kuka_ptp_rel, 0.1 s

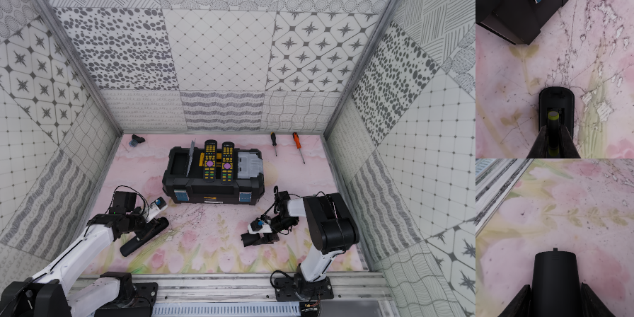R joints 8 101 36 -33 -52 -101, 184 -143 15, -20 77 -60, 97 25 0, 50. L joints -6 64 32 -34 12 43, 235 246 64, 35 -27 -90, -75 -66 -10, 9. Camera -86 -51 896, 60 -4 -80, -3 -100 2

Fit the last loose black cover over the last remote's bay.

R: GRIP(29.7)
L: PTP_REL {A1 0.68, A2 0.27, A3 -0.71, A4 0.70, A5 0.22, A6 0.67}
L: GRIP(0.0)
